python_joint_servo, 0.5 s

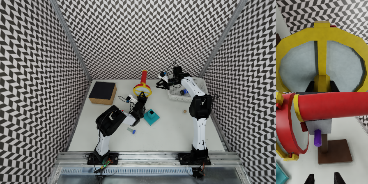R joints 8 131 122 -53 -57 -55, 502 -93 183, 14 86 -49, 98 -19 -5, 28. L joints -44 113 49 67 -37 -78, 427 37 166, 99 -12 1, -3 -18 98, 22. Camera -118 68 881, 62 0 -79, 0 -100 0
right.servo_j([0.132, 2.286, 2.131, -0.922, -0.994, -0.963])
right.gripper.move(0.028)
left.servo_j([-0.762, 1.974, 0.848, 1.168, -0.641, -1.355])
left.gripper.move(0.022)

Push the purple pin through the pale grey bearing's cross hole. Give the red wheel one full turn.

right.servo_j([0.125, 2.262, 2.149, -0.959, -1.018, -0.993])
right.gripper.move(0.029)
left.servo_j([-0.767, 1.979, 0.857, 1.167, -0.664, -0.191])
left.gripper.move(0.000)
